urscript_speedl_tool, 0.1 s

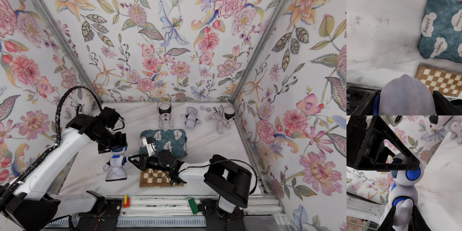R -200 602 233, -98 2 19, 11 86 49, 25. L -275 586 285, 5 99 14, 96 -8 28, 77. Camera 796, 0 77 64, 100 0 0

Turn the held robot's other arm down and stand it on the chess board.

speedl(in_tool([0.002, -0.018, -0.004, -0.07, 0.04, -1.59]), a=5) # right
rq_move(219) # right
speedl(in_tool([0.000, 0.000, 0.000, 0.00, 0.00, 0.00]), a=5) # left
rq_move(160) # left
